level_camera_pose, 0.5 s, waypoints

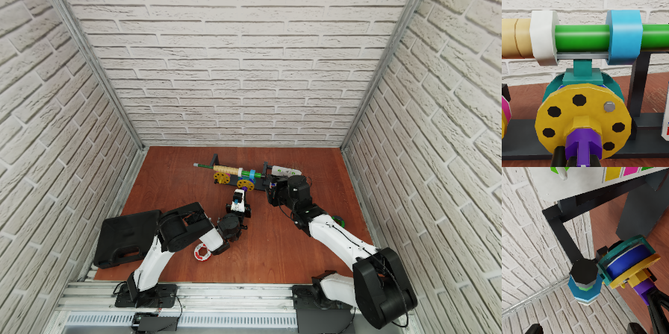R 72 680 469, -49 38 78, -11 86 -49, 55. L -31 776 477, 21 -2 98, 98 0 -21, 6. Camera 881, 0 78 63, 100 0 0
R518670367451538578489586451055 L492694369521498598598500479006

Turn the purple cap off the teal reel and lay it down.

R518670367451538578489586451093 L491693367521498598598498479000
